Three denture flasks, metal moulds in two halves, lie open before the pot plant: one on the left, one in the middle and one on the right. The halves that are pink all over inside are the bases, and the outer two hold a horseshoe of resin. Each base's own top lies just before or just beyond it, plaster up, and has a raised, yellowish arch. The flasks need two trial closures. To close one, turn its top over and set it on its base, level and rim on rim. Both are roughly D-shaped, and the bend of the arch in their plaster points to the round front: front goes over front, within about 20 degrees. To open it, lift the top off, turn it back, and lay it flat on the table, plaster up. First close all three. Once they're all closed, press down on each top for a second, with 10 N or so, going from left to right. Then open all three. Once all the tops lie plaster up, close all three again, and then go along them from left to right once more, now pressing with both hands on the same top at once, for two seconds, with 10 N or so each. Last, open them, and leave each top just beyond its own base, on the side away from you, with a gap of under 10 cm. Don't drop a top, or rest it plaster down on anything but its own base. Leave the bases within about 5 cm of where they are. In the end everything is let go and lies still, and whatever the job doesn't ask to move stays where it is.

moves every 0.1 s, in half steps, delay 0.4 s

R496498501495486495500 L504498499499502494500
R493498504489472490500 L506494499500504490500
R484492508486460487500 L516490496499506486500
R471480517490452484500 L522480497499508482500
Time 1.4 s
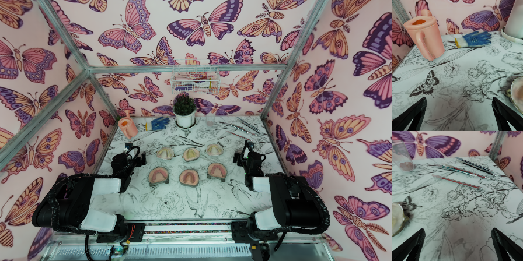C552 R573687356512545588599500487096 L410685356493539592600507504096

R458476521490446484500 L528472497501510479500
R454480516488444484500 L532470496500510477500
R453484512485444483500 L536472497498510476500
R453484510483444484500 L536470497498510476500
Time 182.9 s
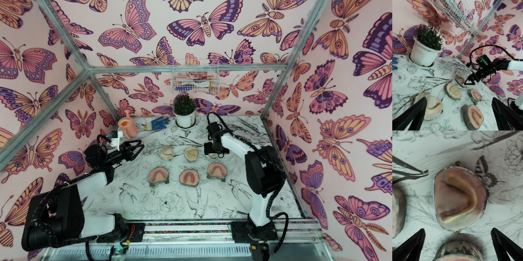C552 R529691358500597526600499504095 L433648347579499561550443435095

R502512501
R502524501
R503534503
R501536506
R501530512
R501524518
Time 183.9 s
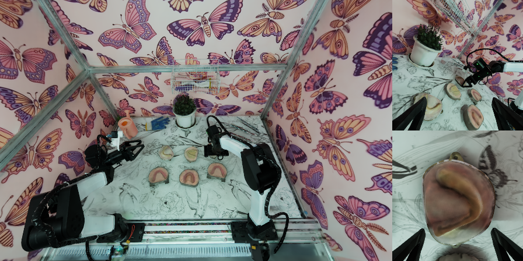C552 R530698359500597524600499503095 L433648347579499561550443435095

R494480534
R496484524
R497488519
R498492517
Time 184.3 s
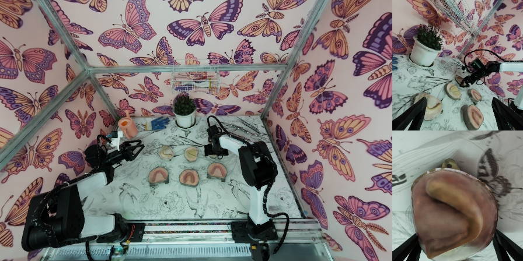C552 R530701362501597524600499502095 L433648347579499561550443435095

R497492519
R498492515
R498490509
R499490504
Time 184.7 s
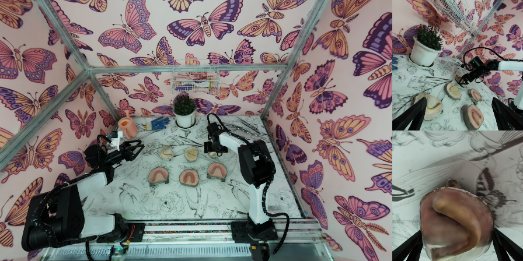C552 R530699366500597525600499502095 L433648347579499561550443435095

R497490505
R497490505
R497490505
R497492505
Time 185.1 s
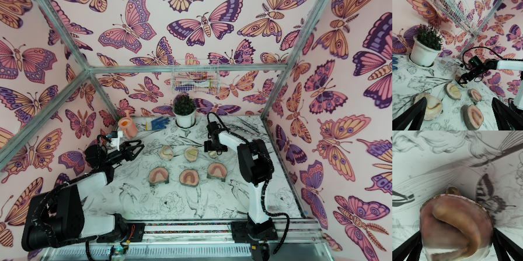C552 R530700367501597525600499502095 L433648347579499561550443435095

R499496502
hold
hold
hold
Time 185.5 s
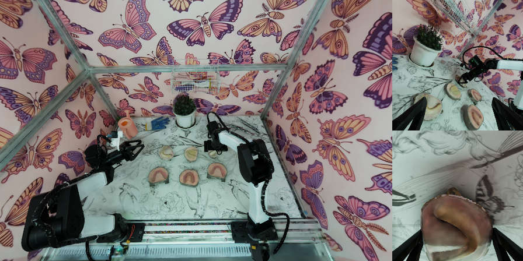C552 R530699368501597525600499503095 L433648347579499561550443435095

hold
hold
R498500500500500500465
R498500500500500500465
